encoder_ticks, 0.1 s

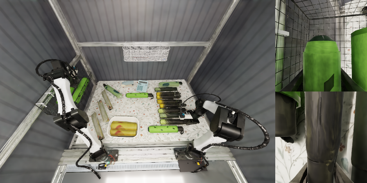R joints -25 99 58 -63 -12 -114, 222 -365 24, -15 30 -94, 99 0 -15, 41. L joints 27 117 137 -70 -8 36, 437 553 311, 50 41 -76, 2 -89 -46, 53. Camera -53 57 795, 63 -1 -77, -2 -100 -1
1763,3180,2706,1334,1910,748,41,2354,3378,3611,1246,1963,2454,53

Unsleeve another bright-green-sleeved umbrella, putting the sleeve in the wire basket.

1767,3182,2709,1335,1912,755,56,2353,3383,3628,1238,1964,2456,63
